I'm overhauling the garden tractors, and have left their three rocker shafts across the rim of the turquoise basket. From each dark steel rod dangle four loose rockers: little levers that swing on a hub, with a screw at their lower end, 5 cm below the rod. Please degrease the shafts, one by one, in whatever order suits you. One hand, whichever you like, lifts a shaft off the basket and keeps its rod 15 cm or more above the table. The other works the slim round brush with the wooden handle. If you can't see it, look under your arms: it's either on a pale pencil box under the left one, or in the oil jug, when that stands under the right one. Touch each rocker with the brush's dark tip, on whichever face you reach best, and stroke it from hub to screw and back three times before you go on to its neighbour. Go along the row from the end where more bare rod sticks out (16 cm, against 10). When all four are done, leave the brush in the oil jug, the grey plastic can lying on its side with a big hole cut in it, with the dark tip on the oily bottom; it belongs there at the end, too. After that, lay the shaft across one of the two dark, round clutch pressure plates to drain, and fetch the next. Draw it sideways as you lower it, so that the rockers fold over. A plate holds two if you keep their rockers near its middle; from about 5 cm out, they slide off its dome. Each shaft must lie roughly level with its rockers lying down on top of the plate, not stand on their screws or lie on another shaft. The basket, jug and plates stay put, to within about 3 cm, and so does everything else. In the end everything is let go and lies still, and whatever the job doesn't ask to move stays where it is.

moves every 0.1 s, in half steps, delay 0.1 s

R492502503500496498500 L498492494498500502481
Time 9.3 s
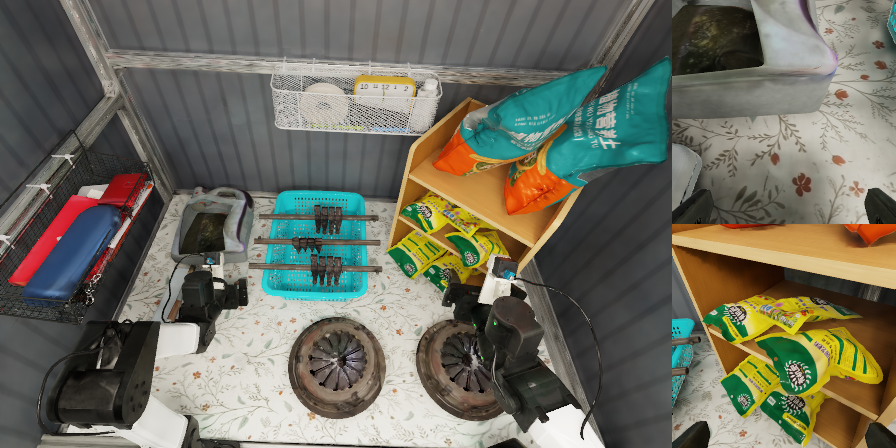C551 R577652334512528595599504487090 L439705364499551586600496504090

R486504505498490498500 L493484488498500504481
R469508512496478494492 L482464475497502510476
R455510517493466490492 L476442466497504516485
R441510522493456488491 L455444453492506525482
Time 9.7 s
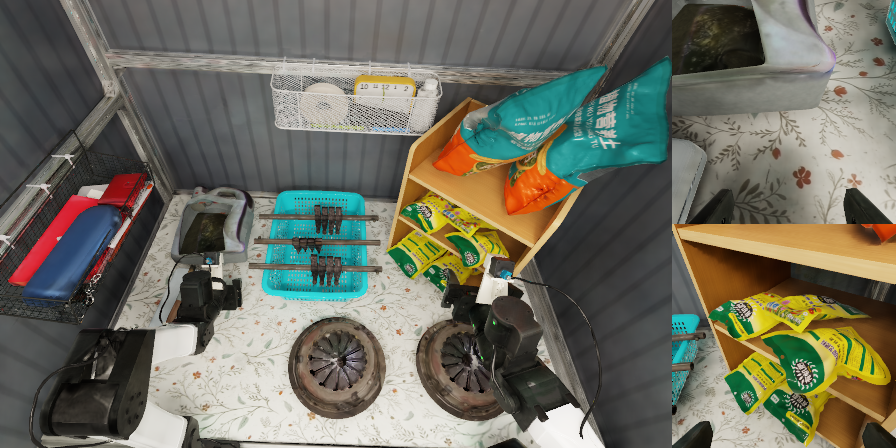C551 R574654334505530595600502494083 L437700362498551586600498503057

R433506524495450486495 L444460444486508531490
R429496525497448488493 L434486438478508536485
R428484527501446488500 L434498438476512536489
R443464522508460493500 L455506453480512527494
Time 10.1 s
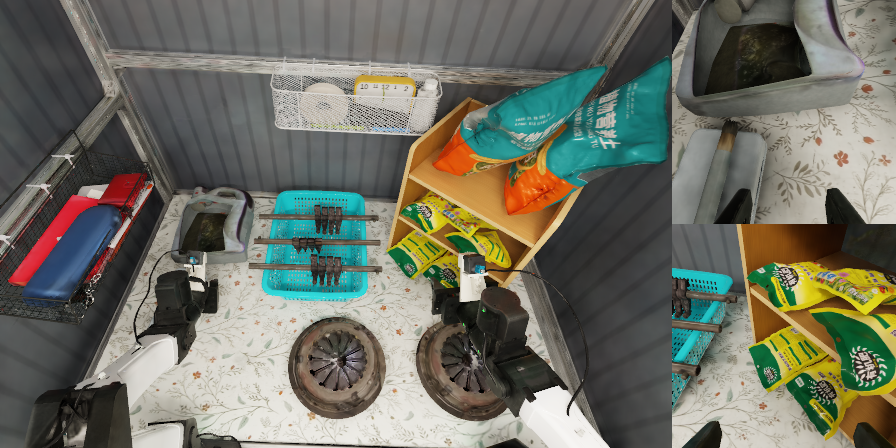C551 R566662337486541590598495517074 L426694354490554584599514503037

R441464522508458493500 L457502457482514527500
R437470524505454492500 L455498457484516527500
R430476529503448490492 L455492463488512525500
R428482527501446490492 L466488472491512521500
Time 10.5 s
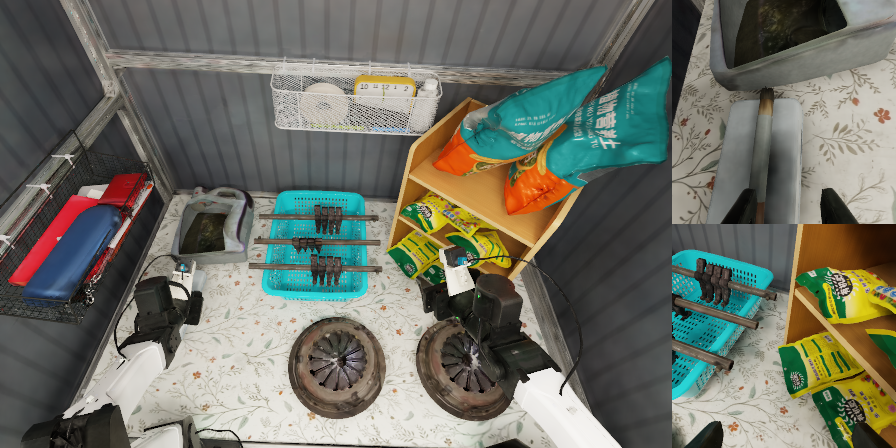C551 R559662340470544584592492537071 L416695347484560579596527499037

R427486523499444490492 L489492487495512512500
R427488521499444488495 L500492494497510508500
R427490519497444488493 L500488500500506504500
R427494517497444488495 L502486504502506502500
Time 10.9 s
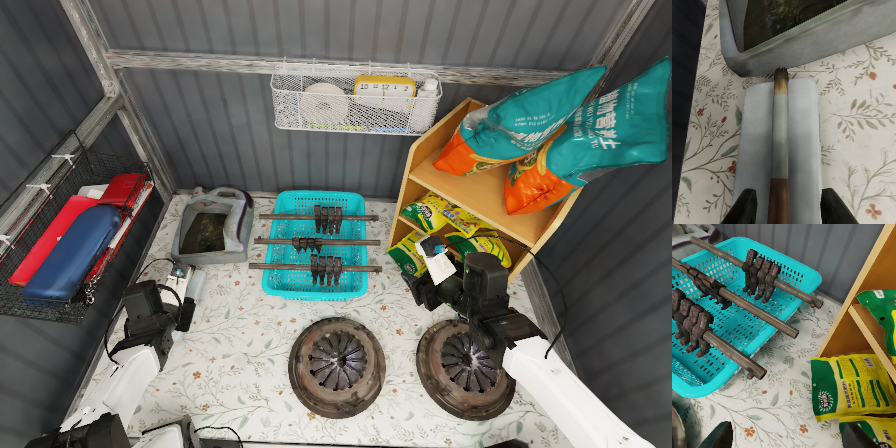C551 R549663345452550572579489560061 L415696344485562577595531494037

R427498515495442488494 L500484506504504502500
R427502513495442488500 L500482506506504502500
R427502511493442488493 L498482506506502502500
R424504507493440488495 L498484506
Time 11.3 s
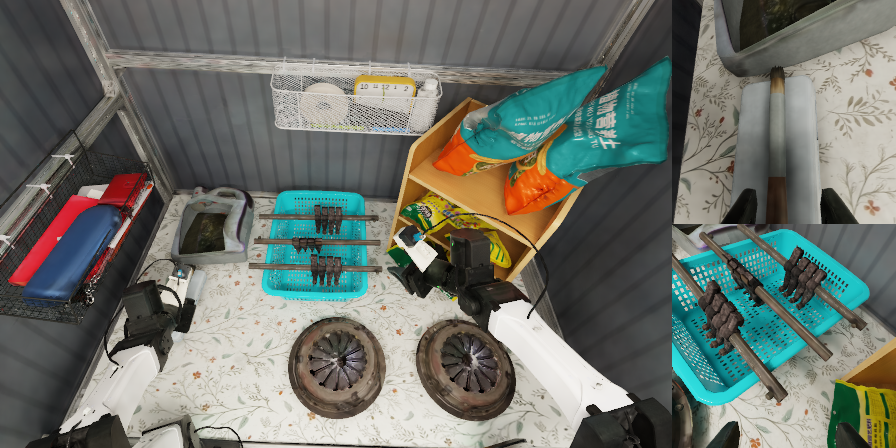C551 R541665350440556557561487578053 L416696344485562577595532493037

R424506503491440489493 L498490506
R424510499489440489495 L498494504
R428512497489442489493
R435514492489446489500
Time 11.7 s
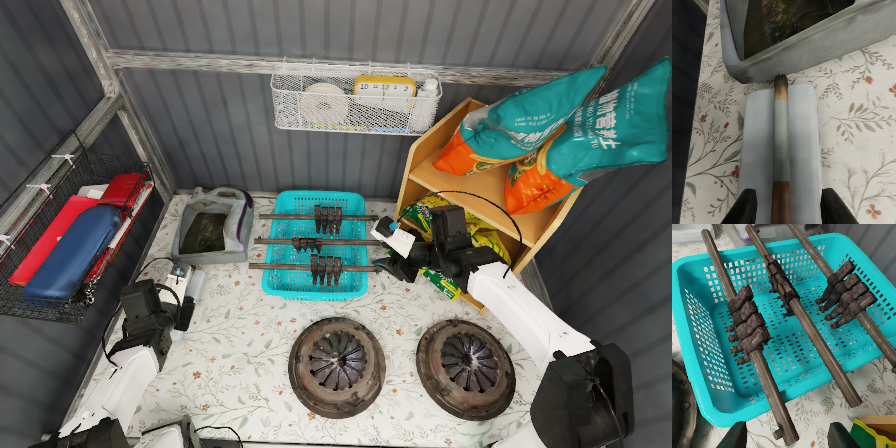C551 R532667355431563537538487592044 L416694345486561578595532493037

R449512485489456493500
R459510481487462493500
R465508480488466495500
R467504484490470497500
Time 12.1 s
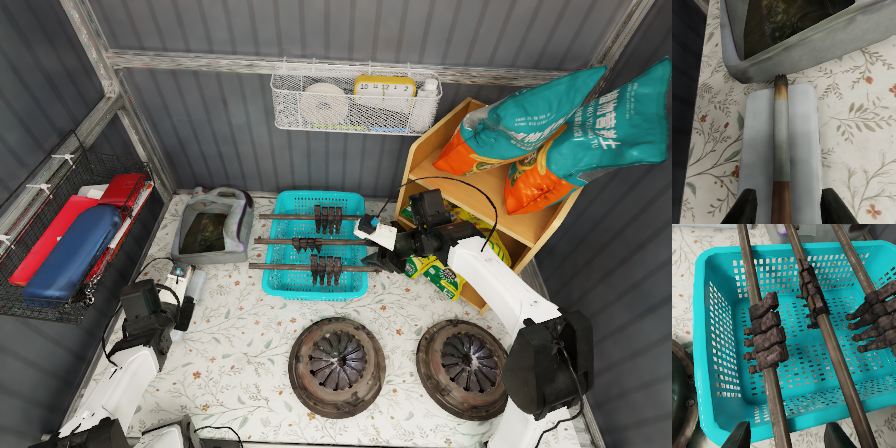C551 R526668357430567523520488597042 L416694345486561578595532493037

R471506482490474499500
R473506482490478499500
R477502484490482501500
R477500485492482501500
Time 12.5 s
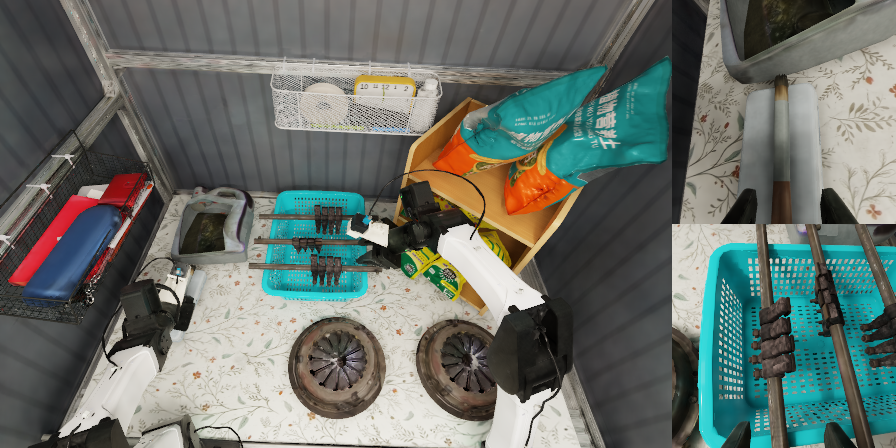C551 R523669358430570515511490599042 L416694345486561578595532493037

R477502487490482501500
R477502487492482501500
R481502485492486503500
R485502481490490503500
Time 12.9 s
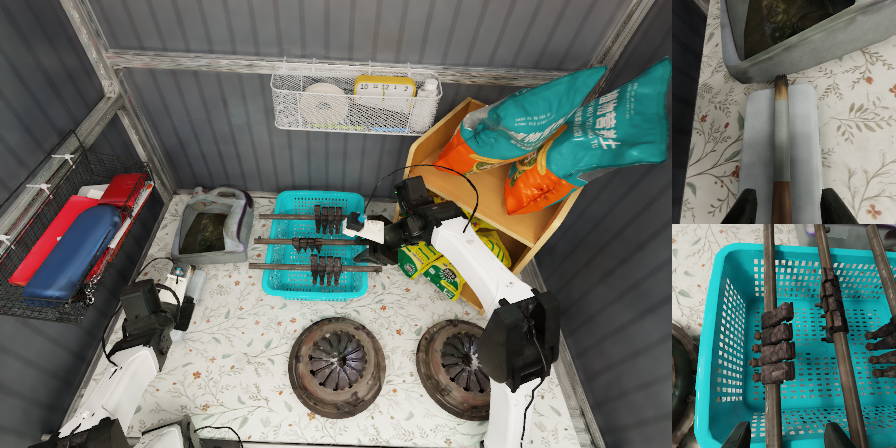C551 R522670358430571511506490599042 L416694345486561578595532493037

R487498483492492505500
R487496485492494505500
R485496487494494504500
R485496487494494504500
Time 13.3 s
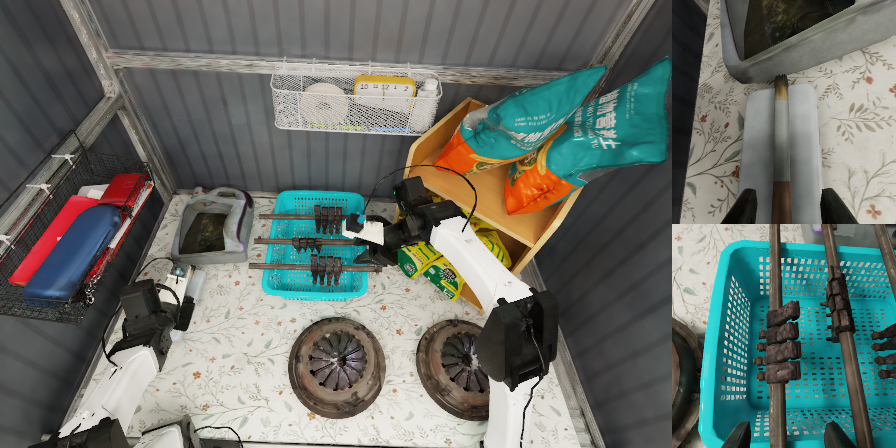C551 R522670357430571509505491600042 L416694345486561578595532493037

R487498489494494504500
R493500492496496504500
hold
hold
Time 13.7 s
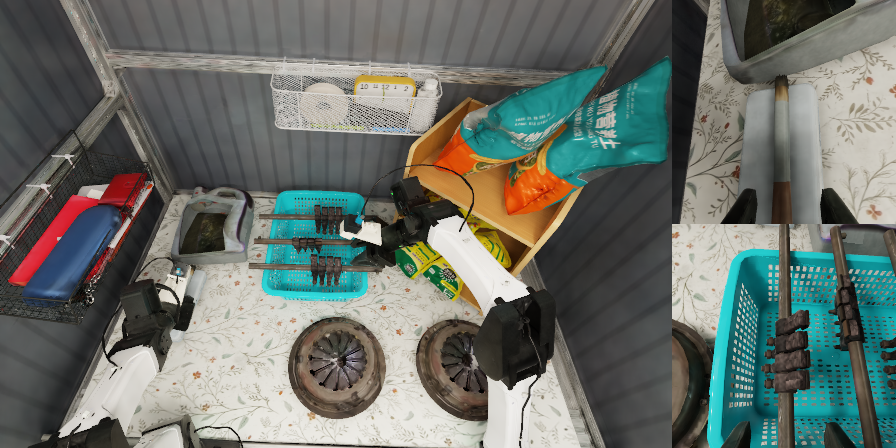C551 R520669356429570506502494600042 L415694345486561578594532493037

hold
hold
hold
R500516502500500498494 L494510504500500496494
R498530504500500498494 L489520511499500492494
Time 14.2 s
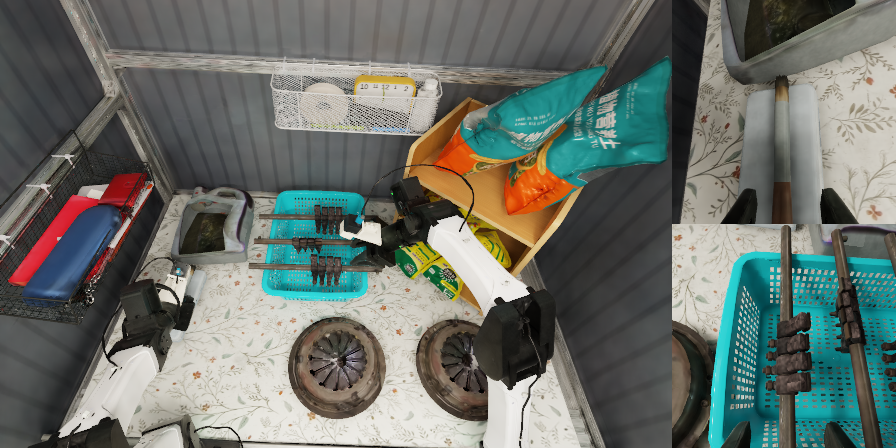C551 R520669356428570506502494600039 L415694345485560578595532493035

R496558506500500498495 L483536517497502486500
R493576509 L483542521499504484500
R491578513 L487536521501504484500
R491552515 L497518518503506490500
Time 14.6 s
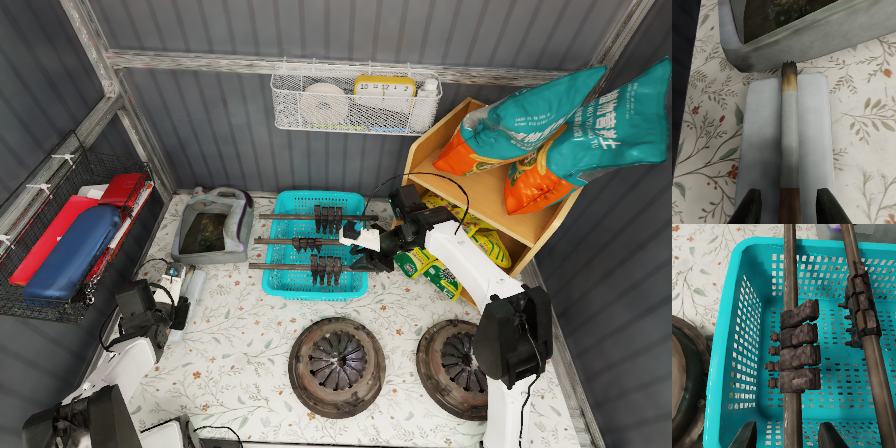C551 R520678356429570504502496600035 L411701346488564576597525494032

R491538513 L503510516505506490500
R493530511506498502500 L505510514505506490500
R493534509 L503518508501504490500
R492536507 L506520506499504490500
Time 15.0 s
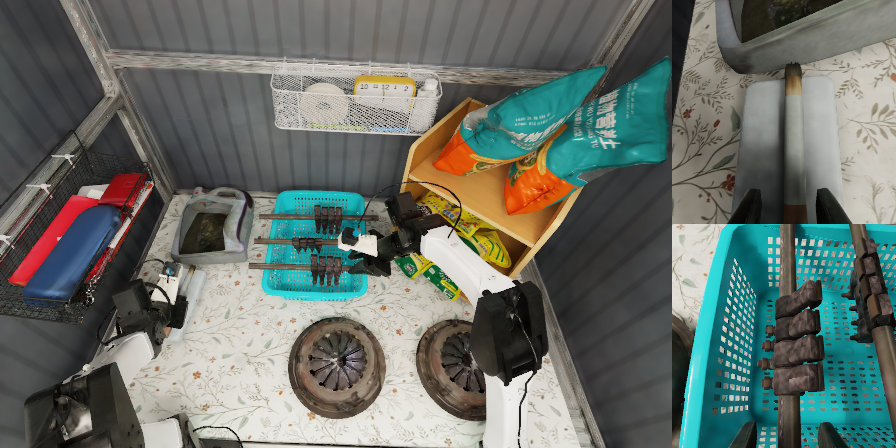C551 R519683357429570505502494600035 L410703348491563577597522494032

R494536504 L506516504499504490500
R494530502 L506514504501504492500
R494526502 L504516504501502490500
R494526502 L506518502499502490500
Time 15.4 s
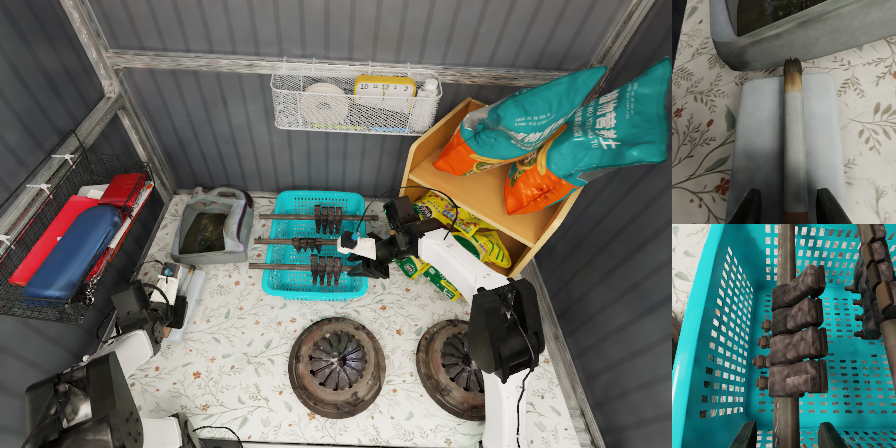C551 R519687358429570505501494600035 L410704349493563578598519493032

R494528500 L506520502497502490500
R496526498 L508516499499502490500
R496520498 L508512499499502492500
R496514498 L508508499500502494500
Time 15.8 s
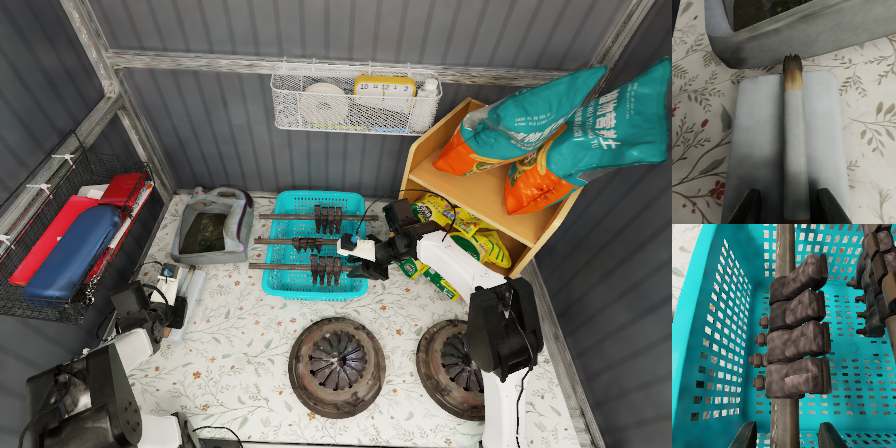C551 R519689358429570505501494600035 L409706350495563578598517493032

R496512498 L510510497498502494500
R496512498 L510510495498500494500
R496512496 L510510495498500494500
R496510496 L508510495498500494500
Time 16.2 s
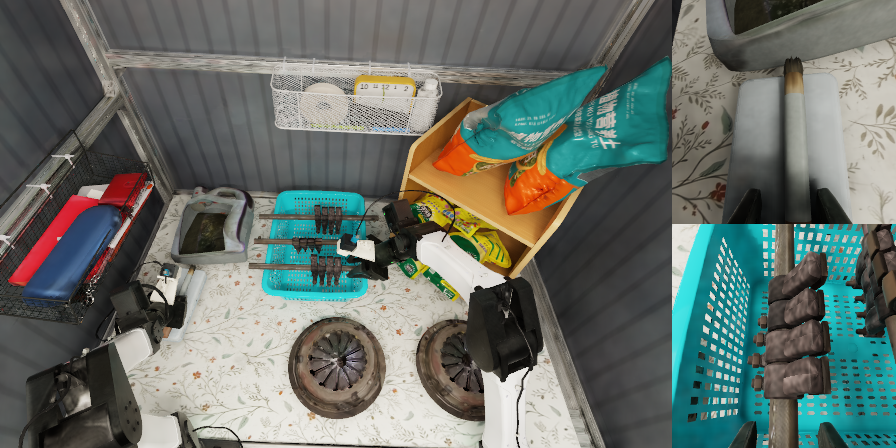C551 R519689358428570505501494600035 L409706350495563578598517493032

R496506498 L508510495
L506508496
L504506496
L504506496
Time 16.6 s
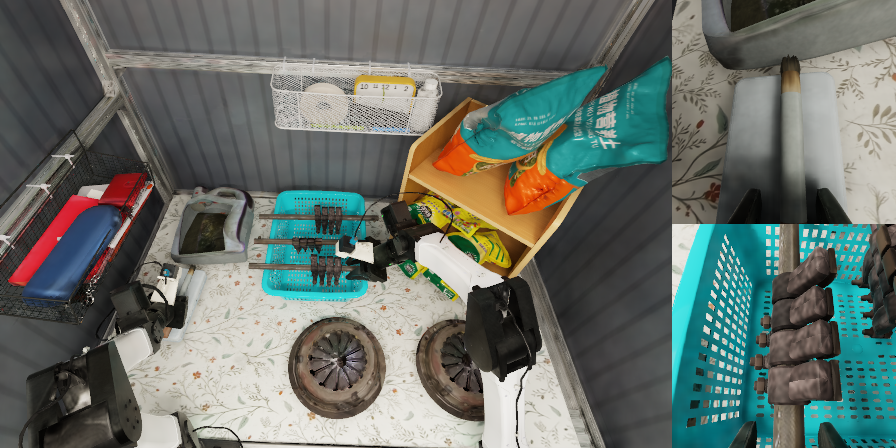C551 R518691358429570505501494600035 L410706350496563578599515493032

L504506496
L504504496
L502504496
L502504496
L500504498
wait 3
R502498500500500500465 L500500500500500500468
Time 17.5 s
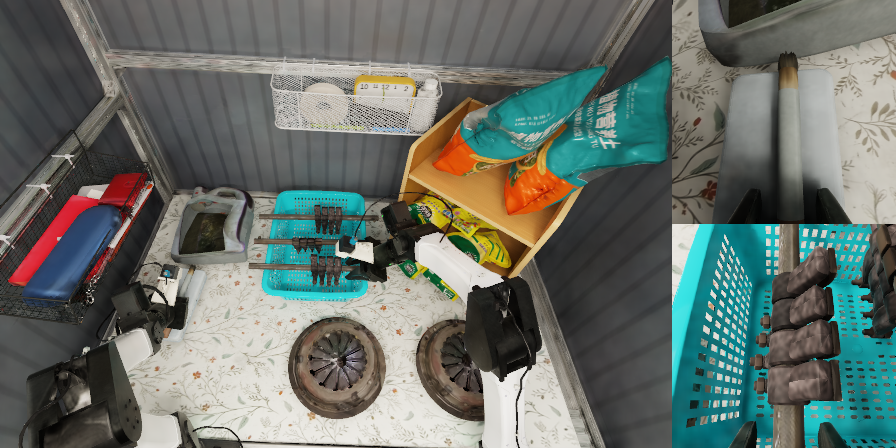C551 R518691358429570505501494600035 L410707349496563577599515493032

R502498502500500500465 L500500500500500500468
R502498500500500500486 L500500500500500500486
R502498500500500500486 L500500500500500500486
R502498500500502500486 L500500500500500500486
R500488502502502500490 L502494498500500502490
R500476504506500502490 L504490498500500504490
R498446504514500503490 L509476491501502508490
R496416506520500507490 L515462487503502512490
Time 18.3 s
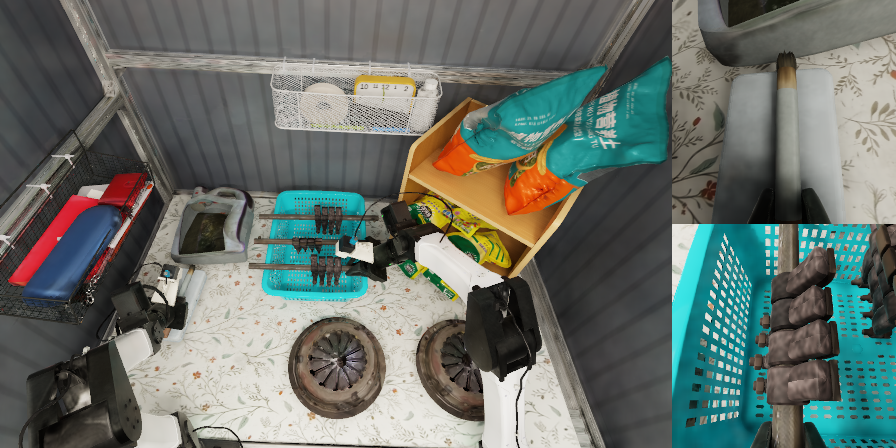C551 R518690358429570505501494600016 L410707349496564577599515493015

R497412508522500507490 L513462487503502512490
R488378499529498510490 L529454478507508510490
R479342491537496514490 L546452467507514508490
R479346491535496516490 L540464469504514506490
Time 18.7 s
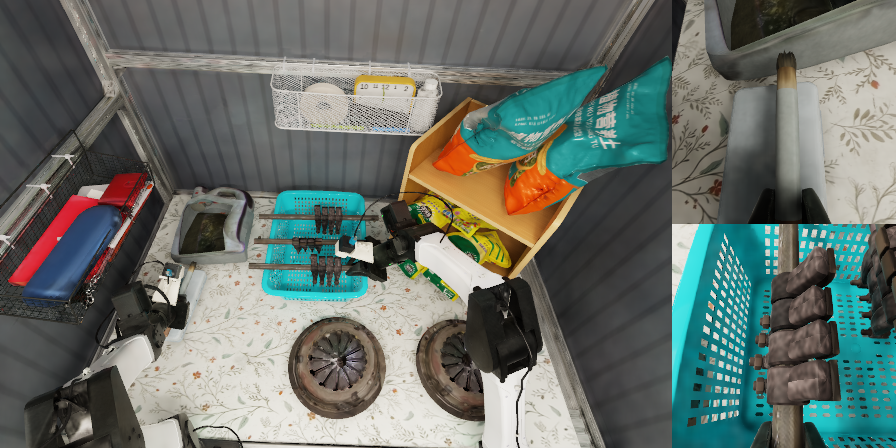C551 R518689357431572507501492600016 L415699346496560580598519490015

R478356495533494520490 L525476484502510504490
R475354490532498526490 L535484480502512500490
R477348482532502528490 L556476470506520496490
R475352484532500528490 L550472475508518497490
